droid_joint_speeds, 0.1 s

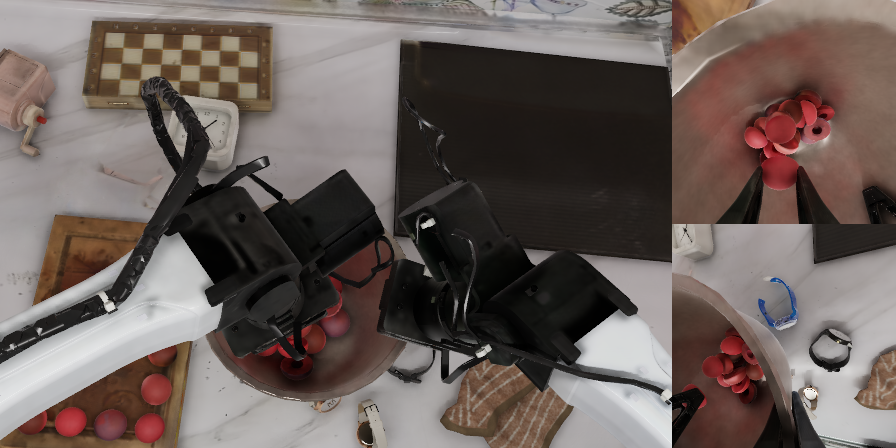R joints 33 72 59 -54 -3 47, 232 -138 159, 30 26 -92, -18 -93 -32, 8. L joints -56 107 97 -69 -4 -84, 230 -21 162, 17 -12 -98, 46 -87 18, 28. Camera -4 -7 863, 42 -9 -90, -4 -100 8

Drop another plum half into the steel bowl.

[0.00, 0.00, 0.00, 0.00, 0.00, 0.00, 1.00, 0.01, 0.00, 0.02, -0.01, 0.00, 0.01, 0.74]
